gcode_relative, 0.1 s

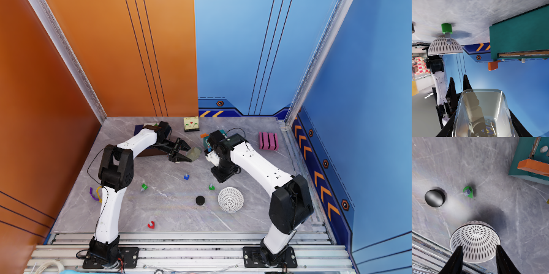R 271 -133 143, 7 4 -100, 64 -77 1, 37. L 390 11 134, -28 -92 -26, 95 -31 9, 45. Camera -134 -58 879, 65 0 -76, 0 -100 0

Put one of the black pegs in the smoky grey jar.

T1 G91 G1 X12.7 Y-6.2 Z3.2 A0.3 B-0.4 C-1.5 S31.8
T2 G91 G1 X0.0 Y0.0 Z0.0 A0.0 B0.0 C0.0 S34.8
